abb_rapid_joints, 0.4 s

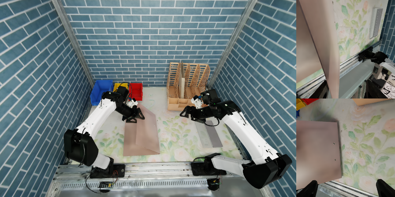R joints 16 65 69 -65 -20 28, 234 -176 230, 34 46 -82, -2 -87 -49, 85. L joints -19 83 78 -73 40 -21, 227 111 219, -7 -66 -75, -2 -75 66, 53. Camera -165 75 848, 67 -2 -75, -2 -100 1
T_ROB_R: MoveAbsJ [15.9,64.8,69.3,-65.1,-19.6,27.6], vmax, fine, tool0;
T_ROB_R: g_MoveTo 84.5;
T_ROB_L: MoveAbsJ [-18.7,83.0,77.5,-72.6,40.3,-20.5], vmax, fine, tool0;
T_ROB_L: g_MoveTo 52.6;

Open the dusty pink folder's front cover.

T_ROB_R: g_MoveTo 84.7;
T_ROB_L: MoveAbsJ [-32.2,88.7,89.7,-69.7,30.1,-38.8], vmax, fine, tool0;
T_ROB_L: g_MoveTo 52.0;
